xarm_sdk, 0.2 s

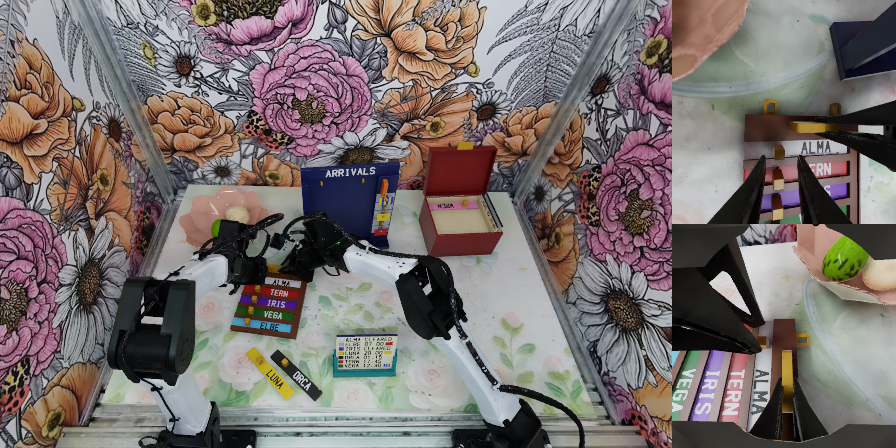R 424 180 35, 10 77 -63, 99 -13 0, 10. L 394 243 54, 44 -22 -87, -12 -98 18, 29. Camera -140 58 887, 65 -2 -76, -1 -100 2
right.set_servo_cartesian([424.5, 180.4, 34.5, 179.9, -51.1, 82.6])
right.set_gripper_position(92)
left.set_servo_cartesian([394.3, 243.2, 54.5, 168.3, -27.4, -1.9])
left.set_gripper_position(271)

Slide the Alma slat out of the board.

right.set_servo_cartesian([422.7, 178.3, 30.2, 181.2, -49.8, 81.6])
right.set_gripper_position(0)
left.set_servo_cartesian([395.9, 243.4, 41.7, 168.3, -27.4, -2.2])
left.set_gripper_position(281)
